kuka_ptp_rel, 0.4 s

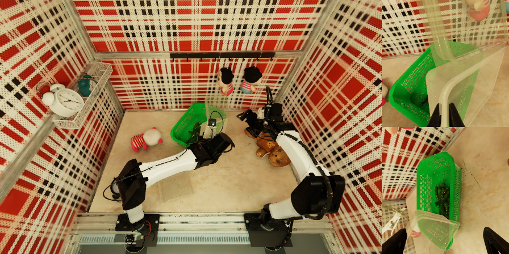R joints 2 86 76 -33 -21 49, 422 -228 247, 67 39 -63, -32 -62 -72, 94. L joints -61 102 86 -24 -54 -28, 349 -28 254, 92 0 -39, -4 -99 -11, 12. Camera -112 50 871, 63 0 -78, 0 -100 -1

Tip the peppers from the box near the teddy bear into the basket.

R: GRIP(95.0)
L: PTP_REL {A1 -4.43, A2 1.24, A3 3.32, A4 -9.73, A5 4.62, A6 -16.31}
L: GRIP(8.2)
